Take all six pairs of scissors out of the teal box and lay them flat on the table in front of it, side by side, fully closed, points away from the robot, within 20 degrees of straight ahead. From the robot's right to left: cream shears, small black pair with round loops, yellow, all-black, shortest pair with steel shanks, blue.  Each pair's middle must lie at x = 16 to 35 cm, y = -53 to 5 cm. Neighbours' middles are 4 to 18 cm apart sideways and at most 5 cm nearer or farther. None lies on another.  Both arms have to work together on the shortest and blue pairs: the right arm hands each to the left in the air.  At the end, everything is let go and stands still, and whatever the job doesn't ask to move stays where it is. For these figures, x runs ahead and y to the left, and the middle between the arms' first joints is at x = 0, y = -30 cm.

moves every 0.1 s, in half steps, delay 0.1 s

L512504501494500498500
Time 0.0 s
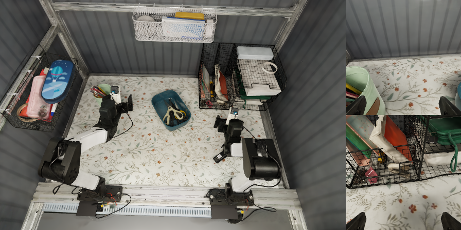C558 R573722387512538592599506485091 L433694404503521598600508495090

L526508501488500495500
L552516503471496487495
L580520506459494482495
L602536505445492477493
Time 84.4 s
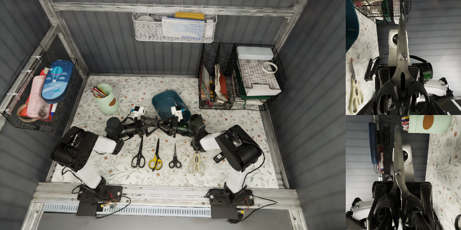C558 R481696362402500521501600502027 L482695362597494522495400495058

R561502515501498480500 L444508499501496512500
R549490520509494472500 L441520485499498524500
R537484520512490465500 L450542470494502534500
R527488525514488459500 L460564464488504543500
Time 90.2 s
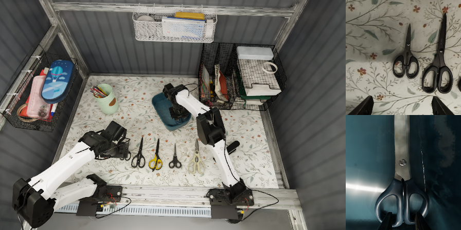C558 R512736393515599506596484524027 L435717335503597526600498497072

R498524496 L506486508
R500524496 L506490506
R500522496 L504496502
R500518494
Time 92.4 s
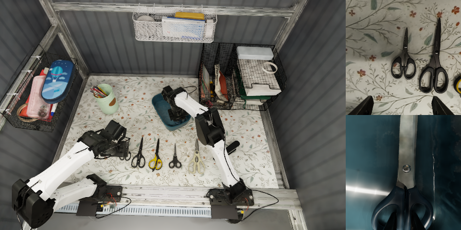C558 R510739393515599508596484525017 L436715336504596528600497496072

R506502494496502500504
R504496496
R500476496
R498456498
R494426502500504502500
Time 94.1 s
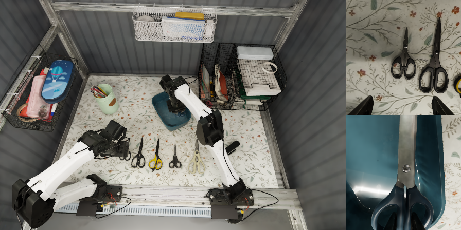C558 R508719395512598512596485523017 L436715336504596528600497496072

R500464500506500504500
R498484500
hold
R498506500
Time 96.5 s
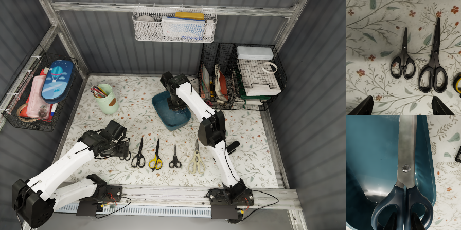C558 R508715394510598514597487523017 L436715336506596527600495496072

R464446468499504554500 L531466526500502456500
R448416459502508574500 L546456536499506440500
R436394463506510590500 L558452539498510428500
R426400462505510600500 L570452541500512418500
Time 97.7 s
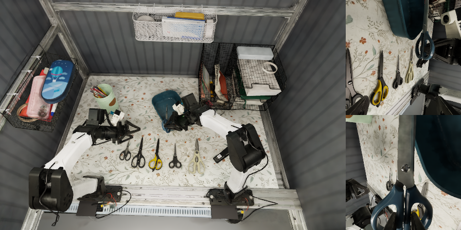C558 R490711367422563506563578498017 L456704355584548524549413503083

R433384481518500589500 L540450530509506435500
R443382487520498575500 L531452524509506445500
R455384490523498565500 L527454519510506451500
R472396499522496547500 L525456513510508457505
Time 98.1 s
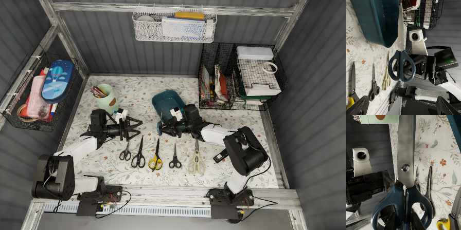C558 R482708362407535511534594492017 L461701361594522526522403506084

R484416501522496533500 L522458509512508461505
R490434500519494523500 L518458505514506465500
R494450496517494517500 L516460501514506469500
R496460494515492513500 L512462491515506479500
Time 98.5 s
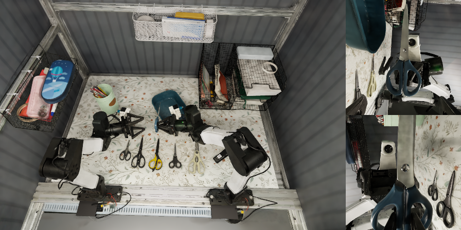C558 R480701363404523514522597496017 L465700365596506526504400507088

R498466492513492511500 L505464488515504487500
R498470494512494507500 L501472482514504493500
R500478496508496506500 L501486482508504496500
R500484498506498504500 L501494482506504498500
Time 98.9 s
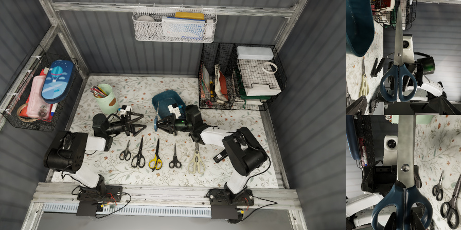C558 R479698363402518512518598500017 L466696366597498525498400503088

R500488500 L501498482504504498500
R502490500 L501500486
R502492502 L502498490
R502494500 L500500496
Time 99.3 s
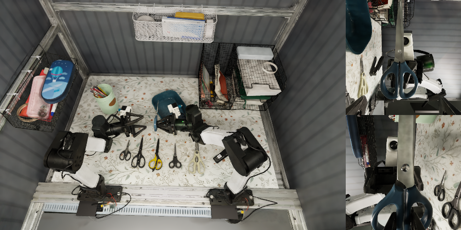C558 R479697362402517511517599502017 L466695364597497524496400501088

hold
hold
R500504502
R500504502
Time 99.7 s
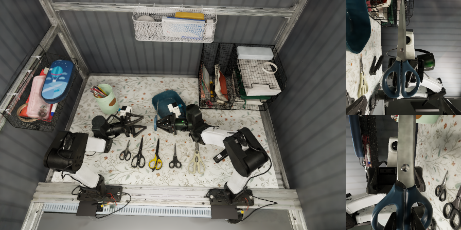C558 R479696362402516511516599503017 L466695363597496523496400500088

R500504502
R500504502
R500504502
R500504502
R500504502
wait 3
L508500500
L516498499502498500500
L534496498504498500500
L546494498506498500500
L554494501508496500500
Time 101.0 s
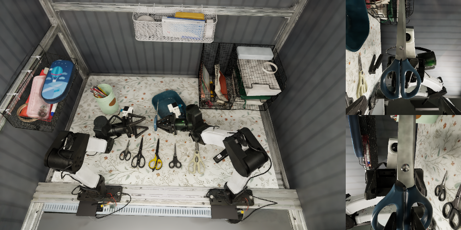C558 R479696362402516511517599502017 L469695362598496521496400500088

L554494507506494500500
L547494516506492502500
L541494522504490502500
L529494525504490500500
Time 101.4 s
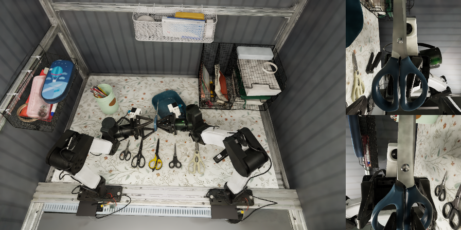C558 R479696362402516511517599502017 L478695360598496519496400499088

L519498521504492500500
L511498519504492500500
L507492518506494500500
L505490516506496500494
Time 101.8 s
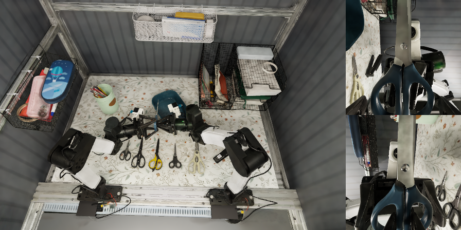C558 R479696362402516511517599502017 L481696361598497522497400500088

L505490514506496500494
L505490514506496500488
L504492510504498500488
L502498506502498500488
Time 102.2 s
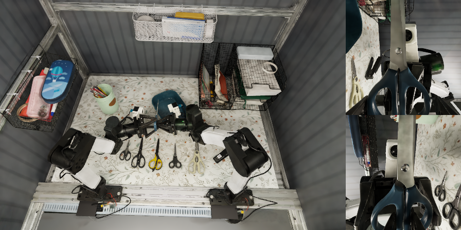C558 R479696362402516511517599503017 L481695362597497523497400498076

L502494504504500500488
L502490504506500498488
L502490502504500498494
L500490502504500498494
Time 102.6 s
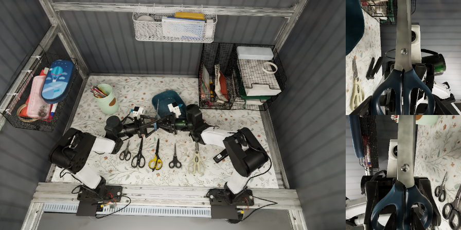C558 R479696363402516512517599503017 L481696362597497523498400499070

L500490500504500498494
L500490500504500498504
L500492500
L500492500
L500492500
L500492500
L500492500
L500492500
L500492500
R500504498498500498514 L500494500
R500504498498500498509 L500494500
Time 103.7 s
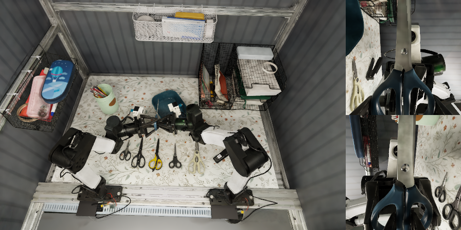C558 R479695363402516512516599503018 L481695363597497523497400498070

R500504496498500498505
R500506496 L500506498
R500506496 L500506496
R500506496 L500506496
R500506496 L500506498
R508506496 L500506498
R514506495 L500506498
R534506494 L492506498
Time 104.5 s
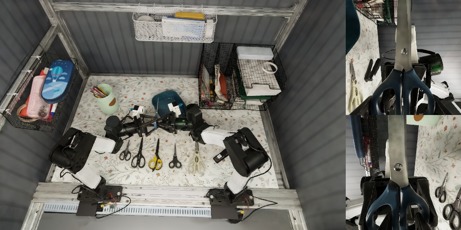C558 R479695363402516512517599503026 L481694363597495524496400496070

R552506493 L484504499
R582504492 L462508498498498506500
R606504497 L442510497500496510500
R616498496 L431518487501496520500
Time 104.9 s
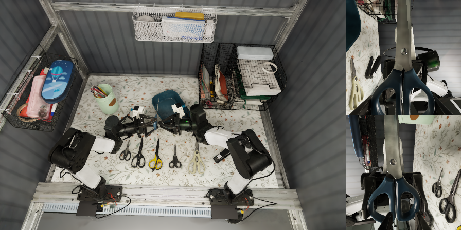C558 R486697362402518512518598500026 L479693363597496523497400496070

R610480489508494506500 L438538469495502530500
R585470482512490507500 L448556461490504537500
R563474479512490507500 L450570458484504539500
R533480478512490505500 L452578458480504543500
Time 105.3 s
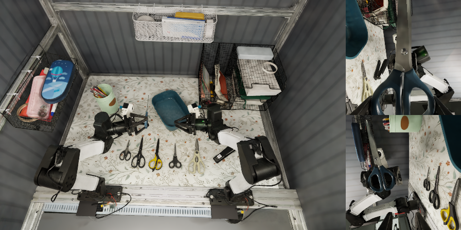C558 R503698364403519515519598496026 L469691362596504527507401489070

R517482481510490505500 L452576458482504543500
R509480488512492505500 L445574449482504547500
R508478492512494505500 L439578441482504551500
R508476496512496505500 L426584430483504561500
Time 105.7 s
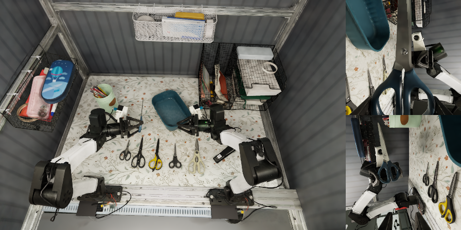C558 R505699362402519512518598496026 L462696359593524528527404490070

R510476498512498503500 L414588420483502571500
R508478498512498503500 L403592409482502579500
R504484498510498504500 L397594401480504583500
R502492500 L393592397480504587500
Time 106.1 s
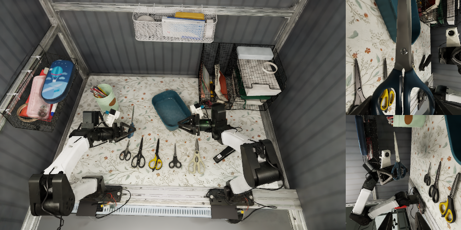C558 R506696361402517511517599501026 L449704354579552532557419491070

L391590395480504587500
L389584395480504587500
L387582397480502587500
L387590397478500585500
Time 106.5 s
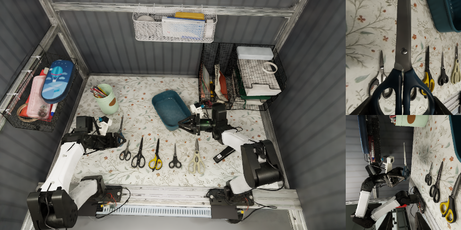C558 R506695361402516511516599502026 L433713345550579535586449492070

L389596395474498583500
L403602407473498569500
R500504500 L420602422475498555500
R500504500 L449598438478500537500
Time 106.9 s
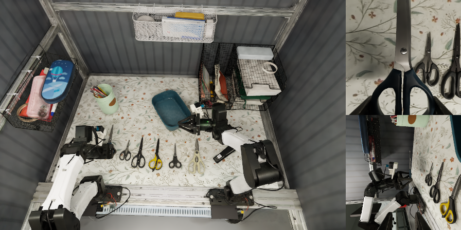C558 R506695361402515511516599503026 L419723336517592534599484495070

R500504500 L468588458483500523500
L483570471487502513500
L489558477488502507500
L493546476488502505500
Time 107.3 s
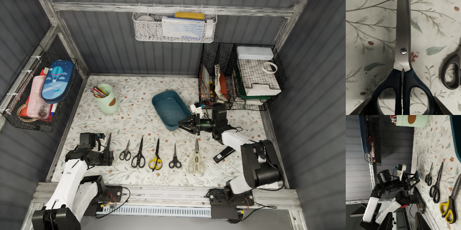C558 R506695361402515511516599503026 L415734333506595531600495496070

L497540474488502503500
L497534470488500503500
L496530468486500503500
L498528466484500501500
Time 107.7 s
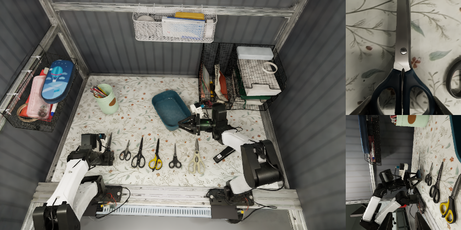C558 R506695361402515511516599503026 L414736334505594533600496495070

L498526464484500501500
L498526462482500501515
L498526460482500501515
L498522464484500501510
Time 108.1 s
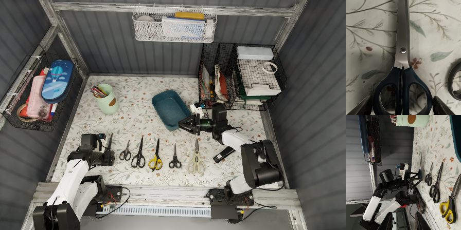C558 R506695361402515511516599503026 L414737334505594533600496495079

L500518468486500501500
L501510478490500500500
L499506488494500500500
L500502494
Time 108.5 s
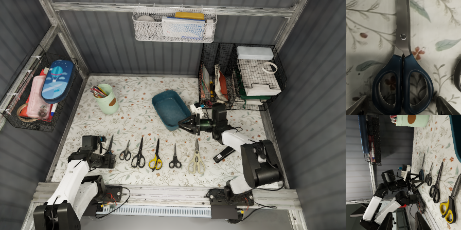C558 R506695361402515511516599503026 L414739331505596528600496495083

L500502494
L500502494
L500502494
L500502494
L500502494
L500502494
L500502494
L500498496
L500494496
L500476500
L500458504
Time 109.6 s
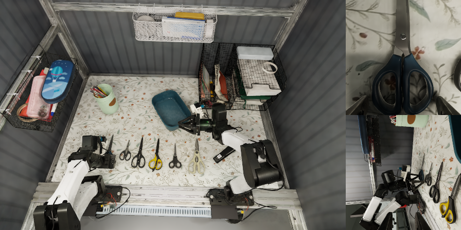C558 R506695361402516511516599503026 L414739330505596527600497495083

L498430508
L499408514
L500398508
L502398500
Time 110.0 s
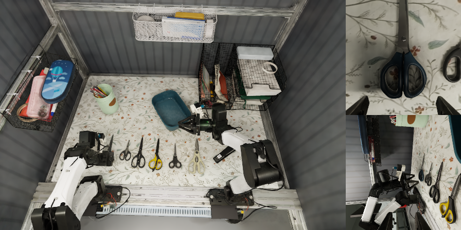C558 R506695361402516511516599503026 L414730331504596527600497495083

L502420494
L502440490
L502466490
L502480494
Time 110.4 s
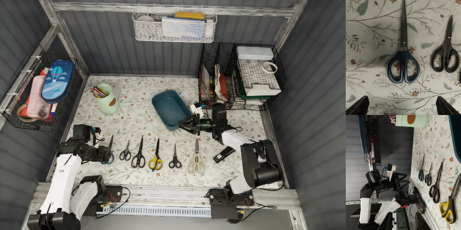C558 R506695361402516511516599503026 L413718331504596527600497495083

L502484500
L502484506
L502484510
L501482512506498500500
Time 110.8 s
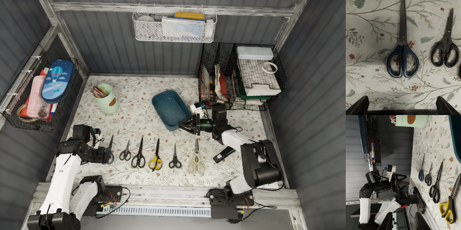C558 R506695361402516511516599503026 L414718329504597524600497495083

L500486510506498500500
L500492506
L502498504
hold
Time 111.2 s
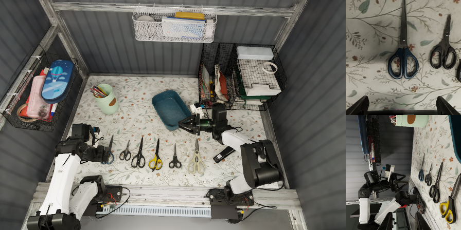C558 R506695361402516511516599503026 L414716330504596526600497496083

hold
hold
hold
hold
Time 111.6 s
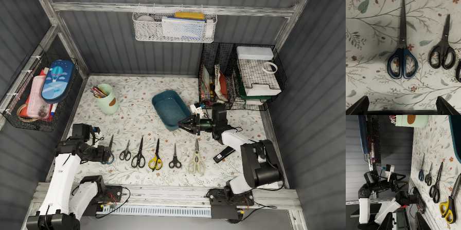C558 R506695361402516511516599503026 L414716330504596526600496496083

hold
hold
hold
hold
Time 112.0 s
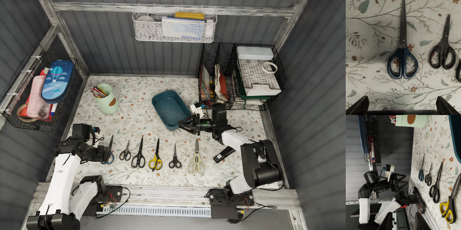C558 R506695361402516511516599503026 L414716330504596526600497496083

hold
hold
hold
hold
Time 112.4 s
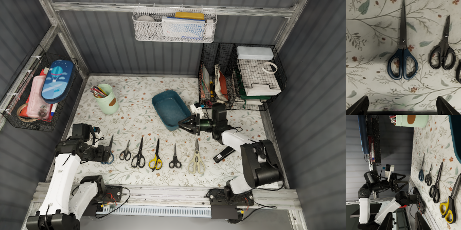C558 R506695361402516511516599503026 L414716331504596526600497496083

hold
hold
hold
hold
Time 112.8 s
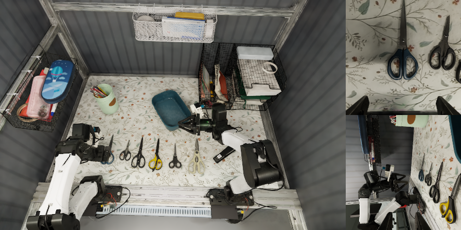C558 R506695361402516511516599503026 L414716331504596527600497496083

done
